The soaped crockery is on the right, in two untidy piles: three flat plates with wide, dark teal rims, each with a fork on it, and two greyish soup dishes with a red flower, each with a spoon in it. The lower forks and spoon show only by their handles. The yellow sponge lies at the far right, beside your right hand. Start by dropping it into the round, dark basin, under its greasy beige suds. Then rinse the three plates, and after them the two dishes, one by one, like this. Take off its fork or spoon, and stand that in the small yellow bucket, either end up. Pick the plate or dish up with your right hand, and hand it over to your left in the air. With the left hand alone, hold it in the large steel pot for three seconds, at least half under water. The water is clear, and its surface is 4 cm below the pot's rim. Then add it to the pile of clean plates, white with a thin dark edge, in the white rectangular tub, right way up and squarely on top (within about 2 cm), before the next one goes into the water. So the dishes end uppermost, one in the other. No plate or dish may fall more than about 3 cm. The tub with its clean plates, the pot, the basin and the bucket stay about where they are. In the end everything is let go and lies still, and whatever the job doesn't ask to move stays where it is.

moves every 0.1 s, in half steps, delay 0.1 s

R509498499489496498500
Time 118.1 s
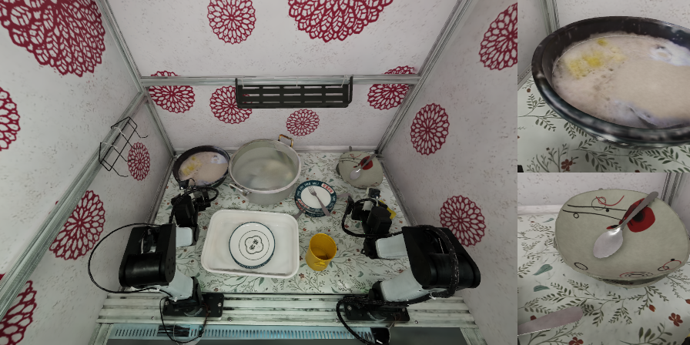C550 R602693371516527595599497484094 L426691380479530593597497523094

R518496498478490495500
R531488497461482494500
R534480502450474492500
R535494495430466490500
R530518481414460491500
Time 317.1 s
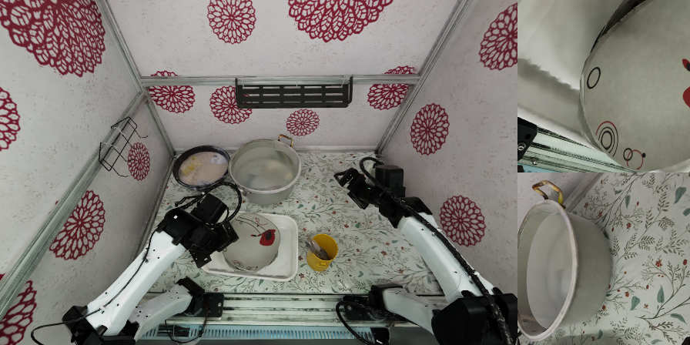C550 R573660366468558574567570474094 L468675312521597513581475553094

hold
hold
hold
hold
hold
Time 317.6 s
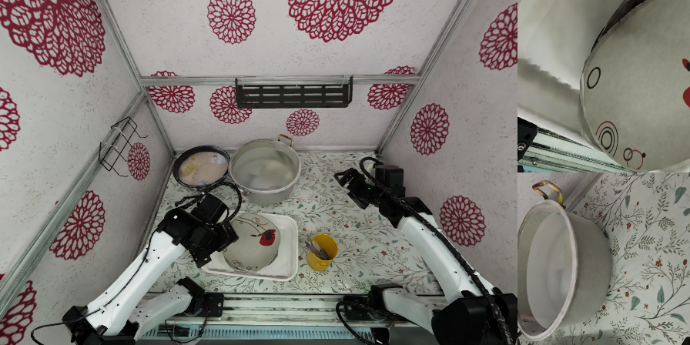C550 R573660366468558574567570474094 L468675312521597513581475553094

done
